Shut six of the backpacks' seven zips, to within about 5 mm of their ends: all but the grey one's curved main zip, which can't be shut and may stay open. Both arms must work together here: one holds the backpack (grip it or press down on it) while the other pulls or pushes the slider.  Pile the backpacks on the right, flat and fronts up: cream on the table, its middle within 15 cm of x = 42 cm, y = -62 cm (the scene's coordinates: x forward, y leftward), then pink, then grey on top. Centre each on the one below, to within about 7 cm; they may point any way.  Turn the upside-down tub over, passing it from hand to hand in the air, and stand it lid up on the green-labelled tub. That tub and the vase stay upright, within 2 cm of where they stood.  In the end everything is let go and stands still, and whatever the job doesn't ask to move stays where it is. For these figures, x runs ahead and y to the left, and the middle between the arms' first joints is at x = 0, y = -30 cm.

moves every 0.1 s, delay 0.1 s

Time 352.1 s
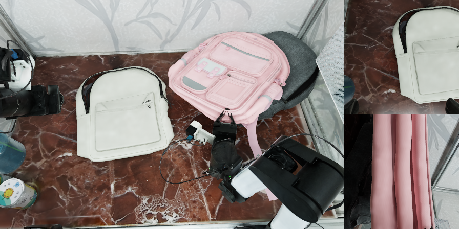C561 R542664338525501597490401504039 L414627332497584554600499507093

R498495498501501501490
R498493497502501502490
R499487493504501504490
R500480490506501506490
R500472485509502508490
R500465481511502510490
R502462483513505512490
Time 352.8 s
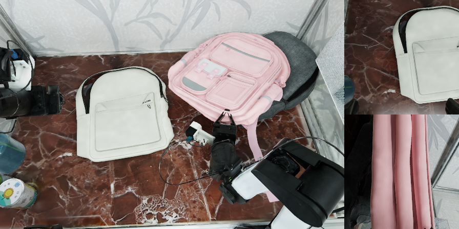C561 R542664336525502597490401505039 L414627332497584554600499507093

R504458486514507513490
R507457491515510514490 L504503502
R509455493516512515490 L508507504500499499500
R510455495516513516490 L518515510499498499492
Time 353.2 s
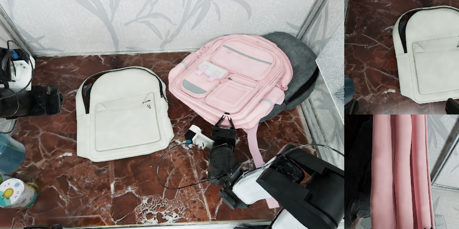C561 R542662333529501596488401505039 L415628332498585553600499506093

R508455496517513516490 L526520515499496500492
R506457497516510516490 L520517516500496500495
R505459497516509516490 L519521518499494500492
R504462498516509516490 L519522520500492500492
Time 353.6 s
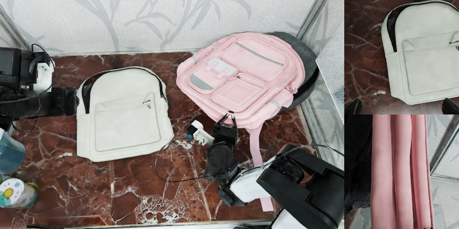C561 R544660333538499593489401504039 L424634335499586551600498505082

R504463498516509515490 L520522520500492501495
R504469498515510515490 L525525520499493501492
R504477498514510515490 L524525521500492501492
R503481498512508514490 L522522520500492501500
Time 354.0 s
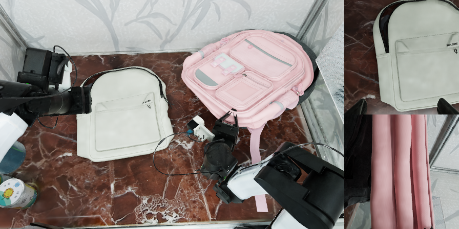C561 R545658334546497589490401502039 L432641340498587550600498508071

R502487497511506514490 L523524520500492501492
R504492496510505513490 L524525521500492501492
R504495495510505513490 L522521520501492501500
R505500495509505513490 L524521521501492500492
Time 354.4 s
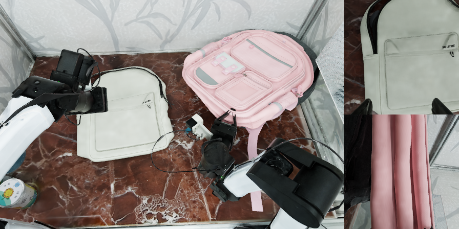C561 R544659334546496588492400500039 L441650344496589546599499511063

R506504495507506512490 L526518523502492500492
R506504495507506512490 L524514523502493500500
R508507495506506511490 L526517523502493500492
R509511495505507510490 L526519522502493500492
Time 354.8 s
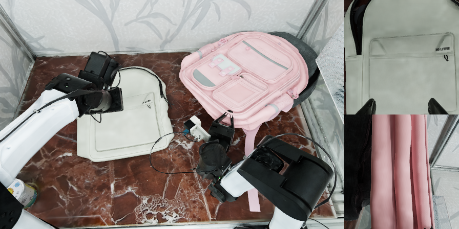C561 R542662334546497589494400500039 L450657349495589545599499514053

R509511494504507510490 L524517521502493501500
R510513494504507509490 L527519521501493501492
R511516494503507509490 L526519521501493501493
R511519493502507507490 L525519520501493501500
